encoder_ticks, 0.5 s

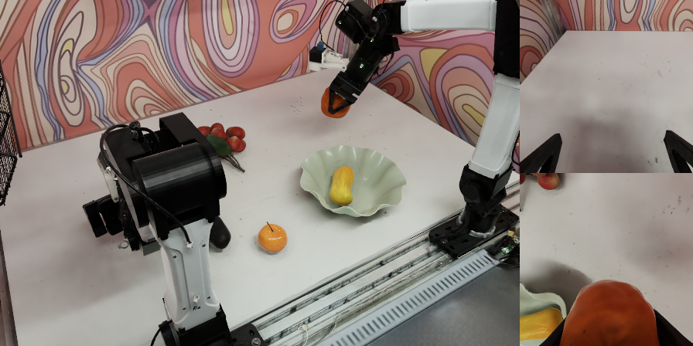R joints 11 94 78 -52 -8 -22, 370 -213 142, 33 21 -92, 55 -84 1, 69. L joints -1 88 19 44 -11 -3, 375 330 70, 89 18 -42, 19 -98 -3, 95. Camera -301 385 659, 66 -38 -64, -50 -87 1
2171,3120,2930,1462,1957,1802,69,2036,3053,2269,2550,1922,2009,95

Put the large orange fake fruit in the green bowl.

2218,2954,2791,1444,1919,1744,64,2036,3053,2269,2550,1922,2009,95
